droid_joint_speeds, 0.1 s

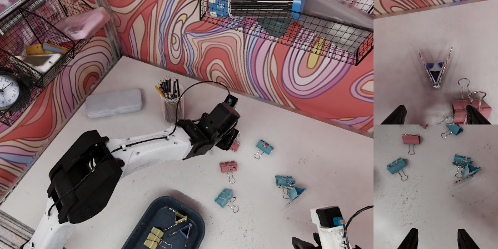R joints 6 66 46 -35 -18 -24, 291 -225 152, 51 36 -78, 57 -82 -1, 43. L joints -30 132 99 -14 -16 -13, 537 50 66, 69 -8 -72, -16 -99 -4, 64. Camera 135 -10 722, 48 21 -85, 40 -92 0

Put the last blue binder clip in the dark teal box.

[0.00, 0.00, 0.00, 0.00, 0.00, 0.00, 0.54, 0.01, 0.11, 0.11, 0.03, -0.01, -0.07, 0.31]
